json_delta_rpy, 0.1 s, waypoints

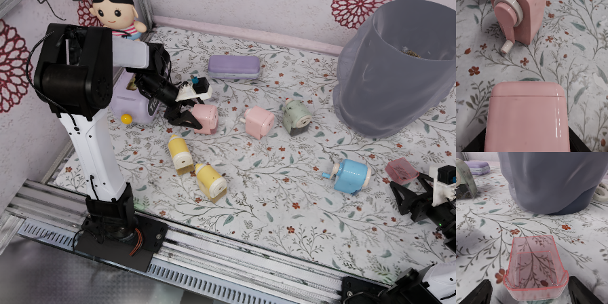R 300 -337 23, 78 54 -30, 56 -83 -2, 75. L 339 229 50, 6 -71 -70, -99 -10 1, 59. Camera -134 -5 695, 50 16 -85, 28 -96 -2

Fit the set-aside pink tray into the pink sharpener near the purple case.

{"right": {"position": {"x": 2.4, "y": -5.4, "z": -2.4}, "rotation": {"roll": -1.1, "pitch": 0.4, "yaw": -1.8}, "grip": 0.84}, "left": {"position": {"x": -0.1, "y": 1.8, "z": -6.4}, "rotation": {"roll": 1.4, "pitch": 0.4, "yaw": 0.0}, "grip": 0.93}}
